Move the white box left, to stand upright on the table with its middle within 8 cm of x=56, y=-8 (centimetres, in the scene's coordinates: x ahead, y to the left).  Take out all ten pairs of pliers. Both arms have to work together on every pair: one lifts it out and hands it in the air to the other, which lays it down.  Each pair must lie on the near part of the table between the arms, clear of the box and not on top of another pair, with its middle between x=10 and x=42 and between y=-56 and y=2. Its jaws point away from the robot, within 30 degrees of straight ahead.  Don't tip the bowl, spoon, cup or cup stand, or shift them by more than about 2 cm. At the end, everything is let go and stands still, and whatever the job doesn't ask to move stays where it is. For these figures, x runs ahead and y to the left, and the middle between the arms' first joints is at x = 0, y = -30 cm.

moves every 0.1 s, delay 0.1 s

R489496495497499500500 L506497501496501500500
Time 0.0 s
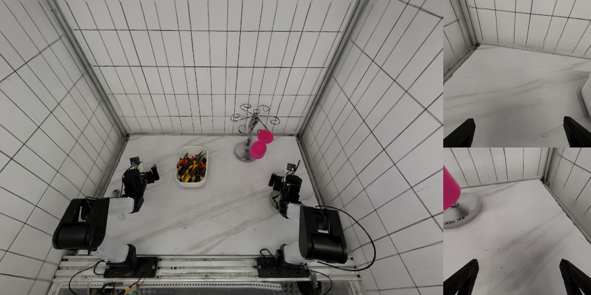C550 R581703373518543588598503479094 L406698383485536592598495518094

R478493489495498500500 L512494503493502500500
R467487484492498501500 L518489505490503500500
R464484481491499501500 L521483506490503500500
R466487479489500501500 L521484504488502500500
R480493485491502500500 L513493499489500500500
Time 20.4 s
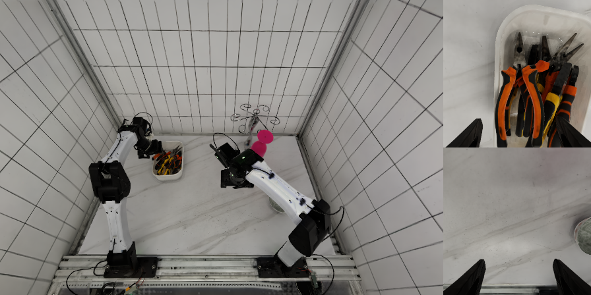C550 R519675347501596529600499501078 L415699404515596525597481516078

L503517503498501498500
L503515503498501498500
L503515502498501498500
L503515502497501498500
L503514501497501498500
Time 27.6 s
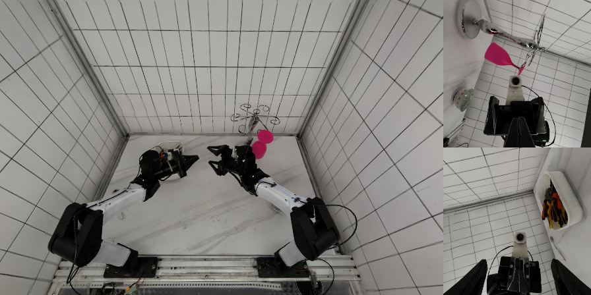C550 R490662374419519556503596473074 L477660371586509551492405530000

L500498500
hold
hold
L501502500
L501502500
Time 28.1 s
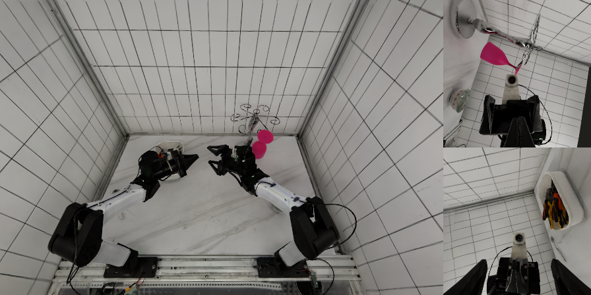C550 R489661374419518556503596474074 L477659371586507551491405528000

L501502500
L501502500
L500502500
L500502500
L500502501
L495504503499500505500
L490506505499501510500
L482509508501502517500
L475505511503504522500
L471506511504505525514
L471511508503507527507
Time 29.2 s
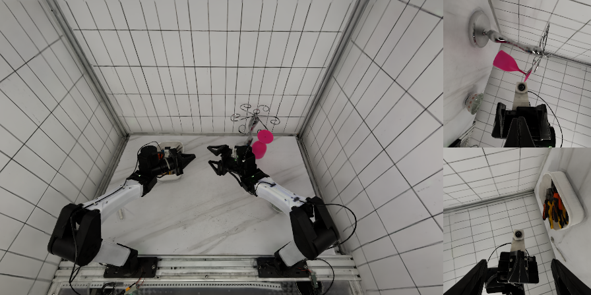C550 R489661374419518556503596474074 L471661375583522551508404528002

L471518505501508528507
L471525504499508529500
L470530504497508530506
L470533504496508530505
L468532505497507530508
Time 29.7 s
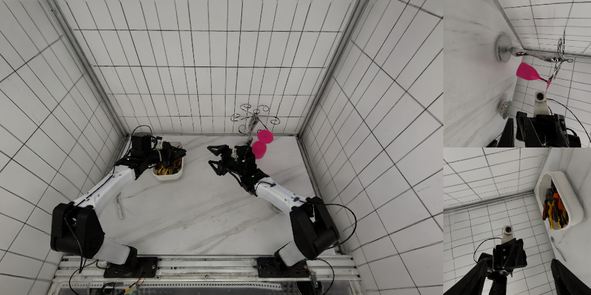C550 R489661374419518556503596474074 L461663379576544548537410524011

L466531505498507530506
L465531505498506530513
L464529506498506530510
L464528506499506530515
L462527507499506530510
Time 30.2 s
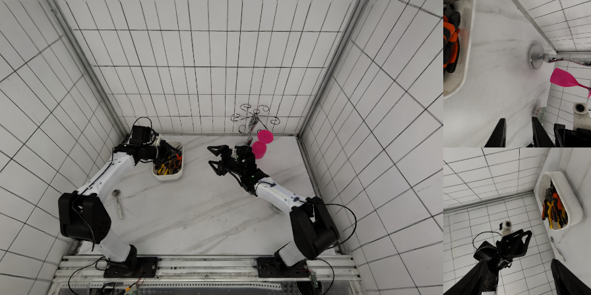C550 R489662374419518556503596473074 L450672384557569544569430520031

L462527507499506530515
L461526509499506530510
L461525509498505530515
L460524509498505530510
L460523509499505530514
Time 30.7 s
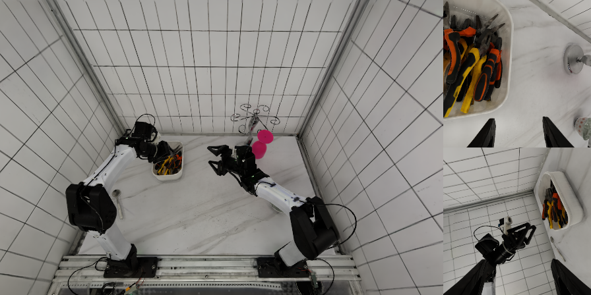C550 R489662374419518556503596473074 L438680388533584542589457515054

L461521508499505528510
L468516506499504522506
L472513507499503519510
L475511506499502517510
L477510506498502515505
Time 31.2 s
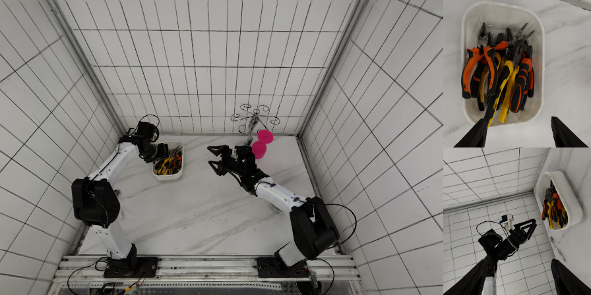C550 R489662374419518556503596473074 L429686391513590542598481510072

L479510506498502514500
L482508505498502512500
L485506503498501509500
L487505503498501508505
L487506504499501508505
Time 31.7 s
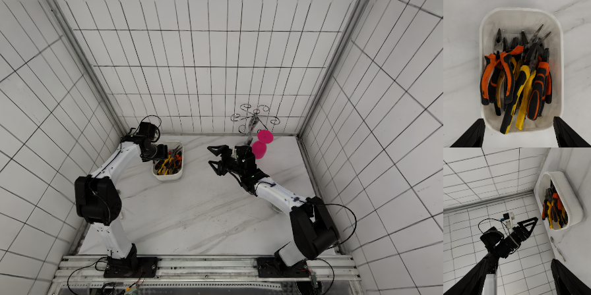C550 R489662374419518556503596473074 L425688392503591542599493508074

L486507504498501509500
L487507504498501508500
L490507504498501506500
L493505503499501504500
L494502503
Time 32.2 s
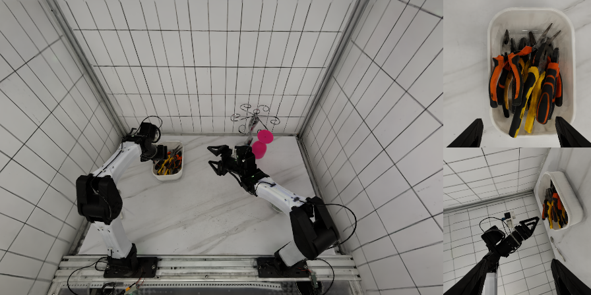C550 R489662374419518556503596473074 L423689393497591542600499508077

L495502503
L495503502
L495503502
L496502501
L497500501
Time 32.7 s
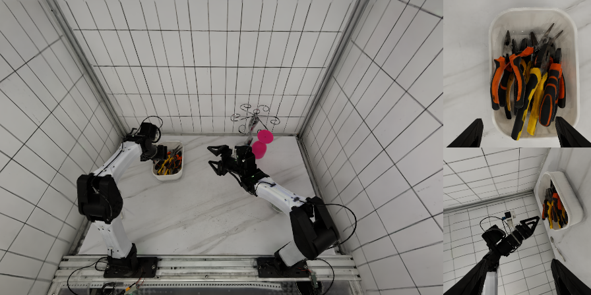C550 R489662374419518556503596473074 L422690393496591541600501507077

L498499500
hold
L500501498
L500501498
L500501498
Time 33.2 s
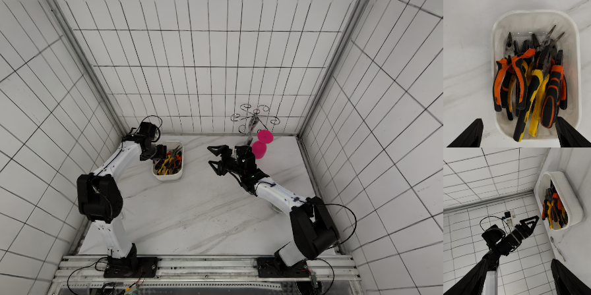C550 R489662374419518556503596473074 L421690394496591542600502507077

hold
hold
hold
L496502501497497499460
L491504502494495498460
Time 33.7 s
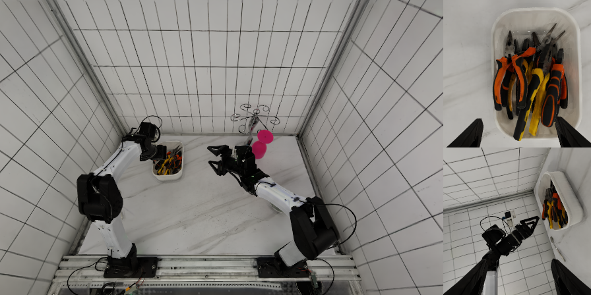C550 R489662374419518556503596473074 L421690393495591541600502507059

L484508503489490498470
L480512502485487497491
L481520500484487496495
L484525496485488496500
L491523492487491496500
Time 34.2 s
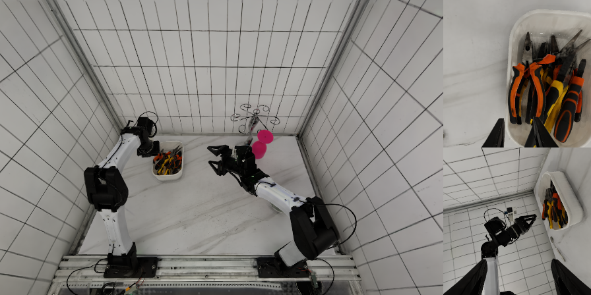C550 R489662374419518556503596473074 L414693398492595530598502518030

L498520493491494497500
L502516497496496497500
L503514499498498497500
L503515500499498498500
L503518499498498498500
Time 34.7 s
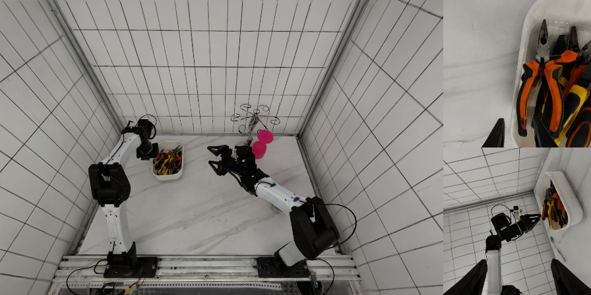C550 R489662374419518556503596473074 L411699398492597522597503523030

L502519499498498498500
L502518500498498498500
L502517500
L502516500
L502513498
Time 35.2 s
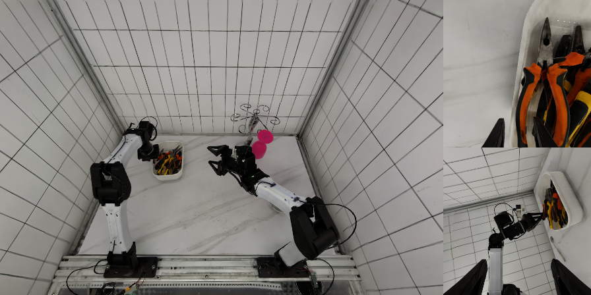C550 R489662374419518556503596473074 L411703398492597522597503523030

L502511498
L503509497
L503509497
L503509496
L503509496
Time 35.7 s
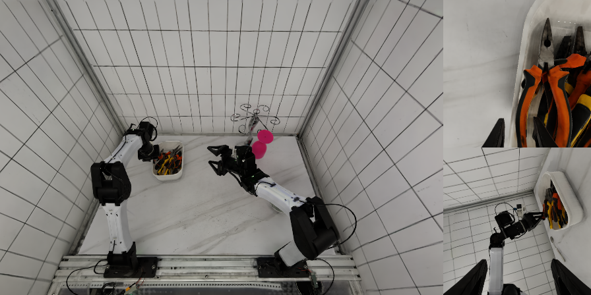C550 R489662374419518556503596473074 L411704399493597522597502523030

L502507497
L502504499
L501502500
hold
hold
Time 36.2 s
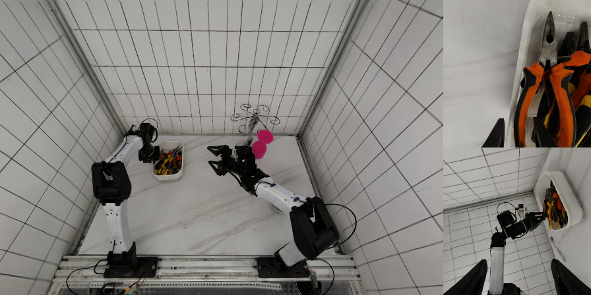C550 R489662374419518556503596473074 L412705398494598520597501525030

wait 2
L500502500
L500504500
L500504500
L500502501
L500500501500501500471
L500499501501501500471
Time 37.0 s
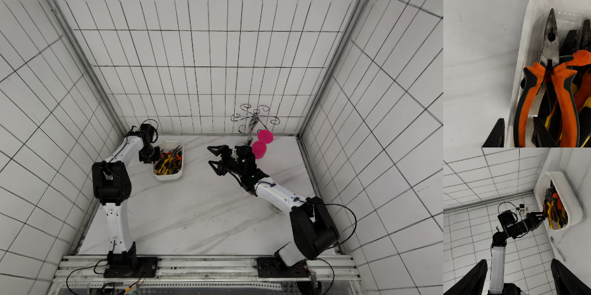C550 R489662374419518556503596473074 L412707398494598520597501525012

L500499501501501500489
L499499501501500501489
L499499501501500501489
hold
hold
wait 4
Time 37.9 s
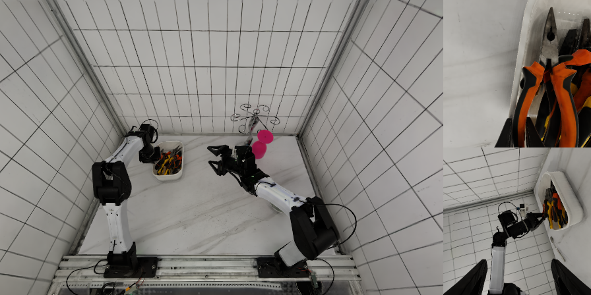C550 R489662374419518556503596473074 L412707398494598520597501524012

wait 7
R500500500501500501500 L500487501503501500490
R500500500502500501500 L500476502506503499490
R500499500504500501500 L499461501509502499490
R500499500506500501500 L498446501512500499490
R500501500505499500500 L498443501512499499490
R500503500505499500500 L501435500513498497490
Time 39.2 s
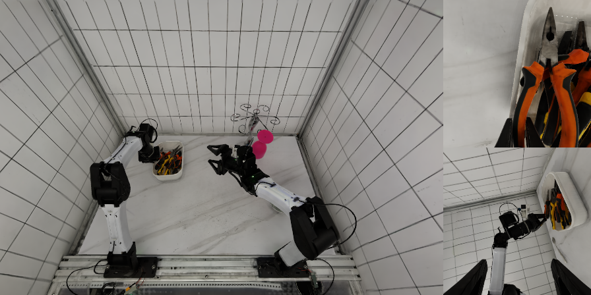C550 R489660374419515557502597477074 L411701398493597525597501524012

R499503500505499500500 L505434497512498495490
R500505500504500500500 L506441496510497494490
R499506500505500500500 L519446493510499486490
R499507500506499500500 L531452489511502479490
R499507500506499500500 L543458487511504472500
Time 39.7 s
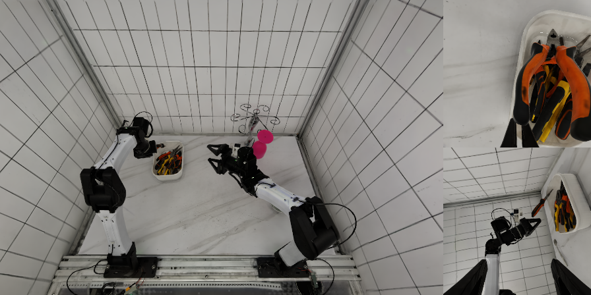C550 R489658374419510557501599484074 L413688396497594534596493526000

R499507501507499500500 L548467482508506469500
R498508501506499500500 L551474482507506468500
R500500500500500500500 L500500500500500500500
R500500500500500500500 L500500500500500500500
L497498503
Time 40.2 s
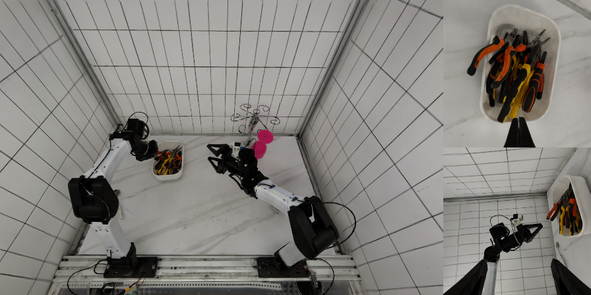C550 R489657374418505558500600491074 L420684393512591539594477525000

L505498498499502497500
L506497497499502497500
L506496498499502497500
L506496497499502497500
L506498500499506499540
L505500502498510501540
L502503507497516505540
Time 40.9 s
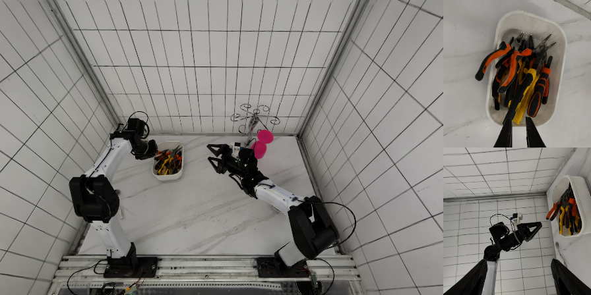C550 R489657374418505558500600491074 L419684393512591539595478523039

L501506511497520507540
L500509511496523509533
L498510509495525511514
L497510508495525512500
L496510508495526512500
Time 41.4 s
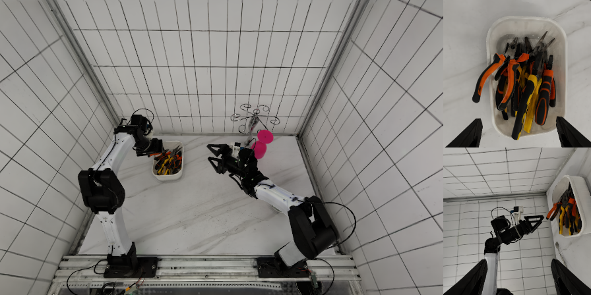C550 R489657374418506558500600491074 L419687399511593534599489500078

L496511507494526512500
L496511507494526513500
L497513506494526513500
L496514505493526513500
L497522506494523511500
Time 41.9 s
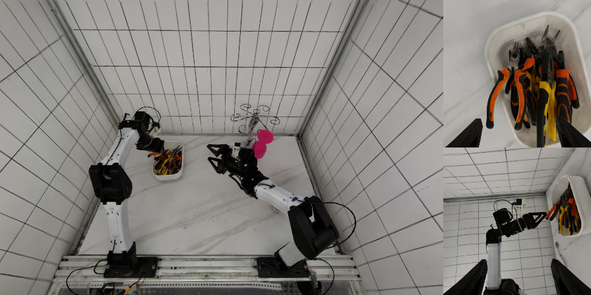C550 R489657374418506558500600491074 L416691405504596529596504473078

L499527506494520509500
L501526502494515506500
L503523503496510503500
L504518503498507501500
L505515504500504500500
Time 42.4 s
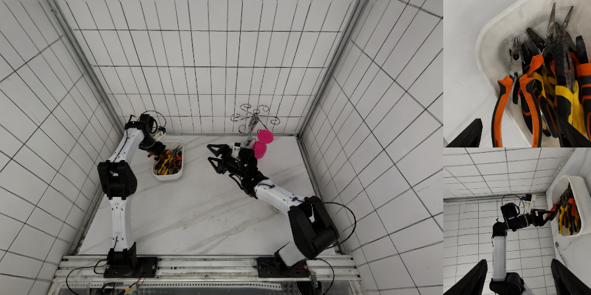C550 R489657374418506558500600491074 L415699408500597524590510458078

L505518503499503500500
L505517502498503500500
L505515503499503500500
L505516502498503499500
L505518501498502499500
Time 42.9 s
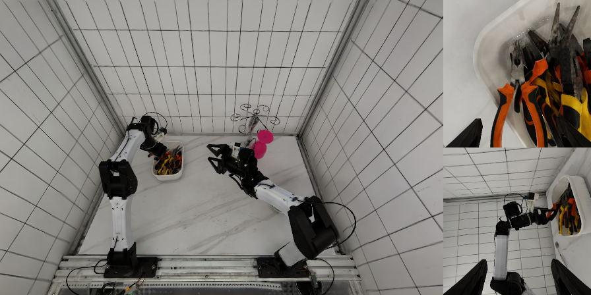C550 R489657374418506558500600490074 L415703409500597525590512458078

L505518500497502499500
L505515499497502499500
L505512499497502499500
L505509498498502499500
L505508498498502499500
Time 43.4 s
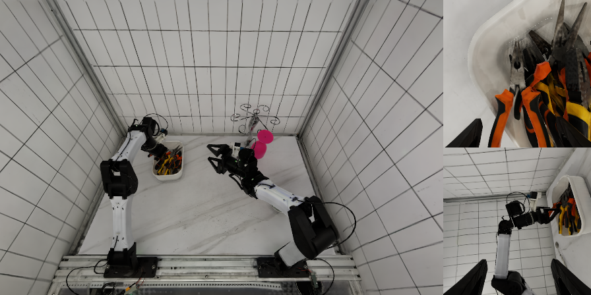C550 R489657374418506558500600490074 L415705410500597525590511458078

L505508497498502499500
L505506497498502499500
L505506497498502499500
L504505498
L503504498
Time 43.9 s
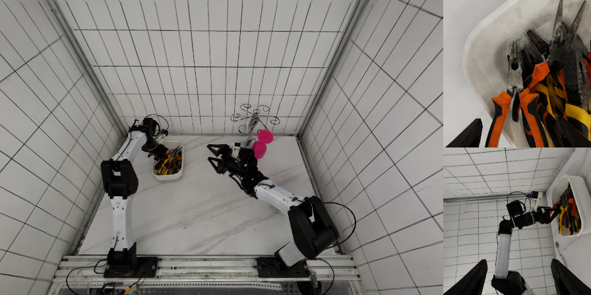C550 R489657374418506558500600490074 L415706410500597525589511457078

L502504498
L501502498
hold
hold
hold
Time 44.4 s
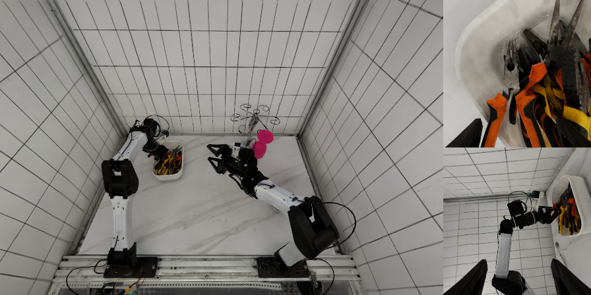C550 R489657374418506558500600490074 L416707409501597524589510456078

hold
L500499499499500500460
L499499499499500500460
L500499500500500500460
L500499501500500500460
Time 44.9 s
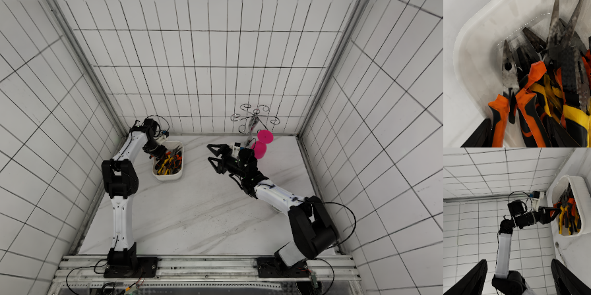C550 R489657374418506558500600490074 L416707409501597523589510456058

L500499501500500500460
L500499501500500500460
hold
hold
hold
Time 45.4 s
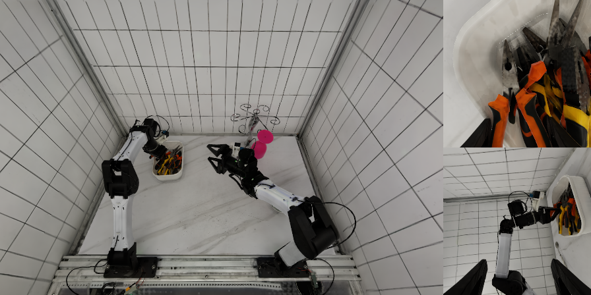C550 R489657374418506558500600490074 L416707409501597523589510456058

hold
L500492501502500500490
L501486501504500500490
L502479501505500500490
L502473500506500500490
L503467500507500500490
L504461500509500500490
L503461501509500500490
L502462502509499500490
L501465504509499500490
L500468504509499500490
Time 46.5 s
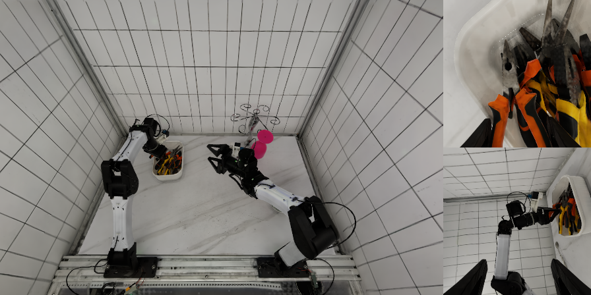C550 R489657374418506558500600490074 L417705408501597523589510455058

L501469505509499500490
L501469505509499500490
L500470506509499500490
L500477505507499501490
L500488504505499501490
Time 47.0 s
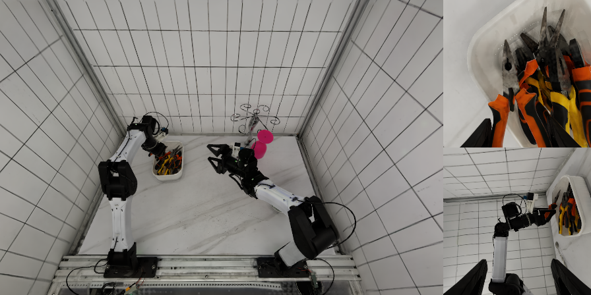C550 R489657374418506558500600490074 L417699408501596528589512455058

L499499503
L499506501
L498506501
L499505501
L499504501
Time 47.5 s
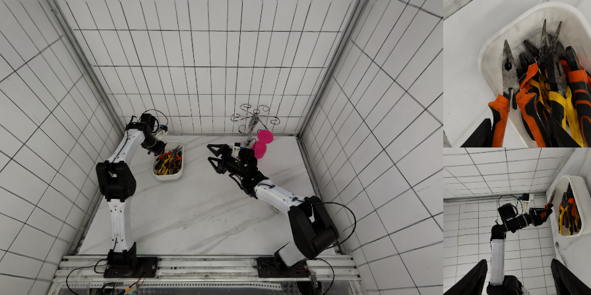C550 R489657374418506558500600490074 L417696409500595531589514457058

L499504500
L500504500
L500504500
L500504500
L500504500
L498493501502500500490
R500501500 L496482502504500500490
R500502500500501500493 L502469497505499496490
R500503501500501500493 L508456493507498491490
R501504501500501500493 L520452486505497483490
R501505501 L530450480504496477490
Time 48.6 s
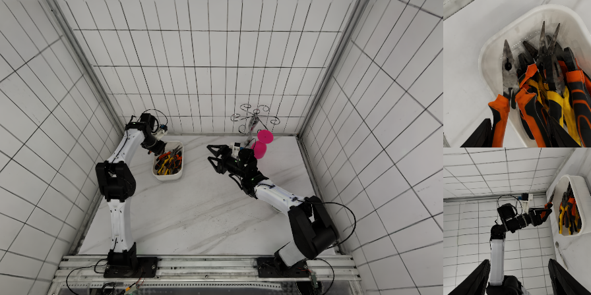C550 R489657374418506557500600490066 L419693408504594533590511458058

R502505502500502500495 L536456474501495472490
R502506502 L540466470498495470490
R502507502499503500494 L542473470497495469490
R502508502 L543473472497495469490
R502509502 L543468476499495468490
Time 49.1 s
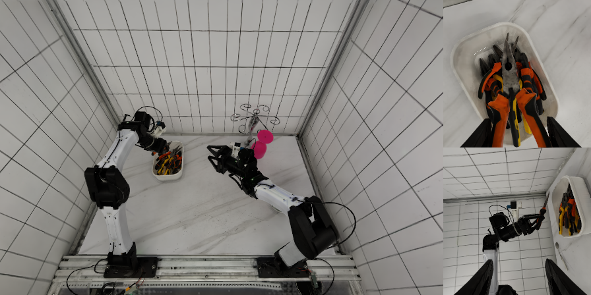C550 R489657374419506558500600490058 L430685398530591530592481467058

R502510501 L545463478501495467490
R502511501499503500500 L547461478502496467490
R502512501499503500500 L547461478502496467490
R502514501499503499494 L547460479502496466490
R502516501498503499494 L546461480502496466490
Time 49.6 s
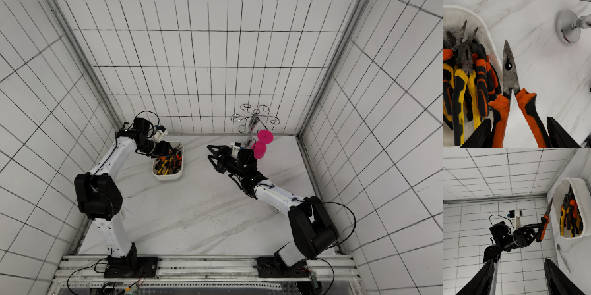C550 R489657374420505560499600491056 L444679388555578531584450478058

R503517501498503499495 L546460481502497466490
R502518501498502499500 L545458481503497466490
R503518501498502499495 L545456482503497466490
R502518501498502499500 L544455481503497465490
R502519501497502499495 L543453482504497465490
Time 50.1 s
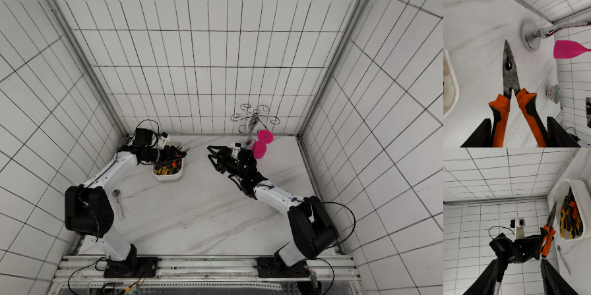C550 R489657374421504561499600492048 L458675379575557534563423489058

R502520501497503499500 L540453484505498467490
R502520501497502499500 L530455490506499474490
R502520501497502499500 L525455493508499477490
R502519501497502499500 L521458494508499480490
R502519502497502498500 L519462491508500482490
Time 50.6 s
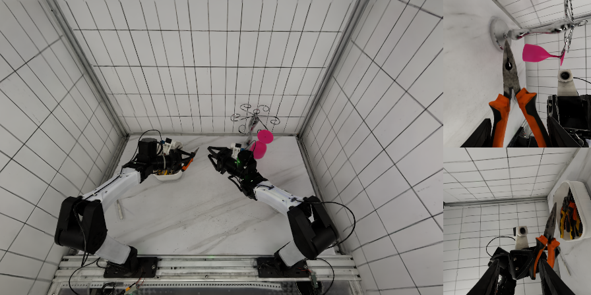C550 R490657374421504562498600492045 L469670374585537538542409496058

R502520501497502498500 L518465491508501484490
R501520501497502498500 L514466493508500486490
R501518501497501498500 L509468496509500489490
R500511501 L507469496509500490490
R501504501 L507471496509500491490
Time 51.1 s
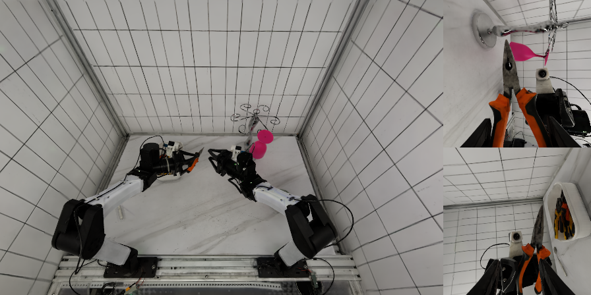C550 R490663375422508563500599488045 L474666371589525539528404499058

L508473494509500491490
L509473493509500491490
L506474495509500493490
L503473497510500494490
R501502501 L501474499510500496490
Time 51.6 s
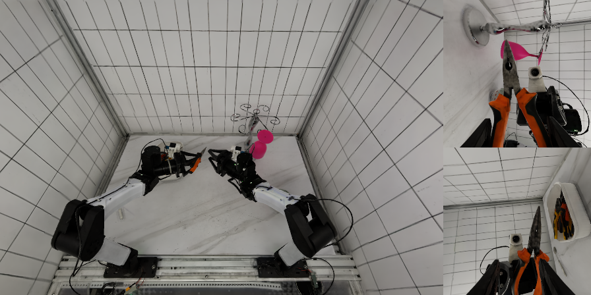C550 R490662375422507563500599489045 L477665370590520540522402500058

L500476498510500496490
L500478497509501497490
L500478497510501497490
L501481498509501498490
L501487498506501498490
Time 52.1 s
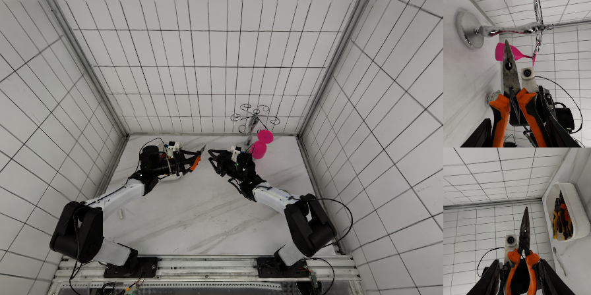C550 R490663375422507563500599489045 L477660369590515541519402494058

L501495499503501499490
hold
L501502499
L501503499
L500503499
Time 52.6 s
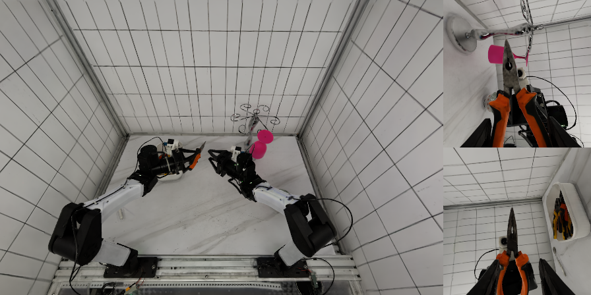C550 R490663375422507563500599489045 L477658369590513541518402491058

L500503500
L500503500
L500502500
L500502501
L500502501
L500502501
R492498507501500505500 L500502501
R485496513502499508500 L500502501
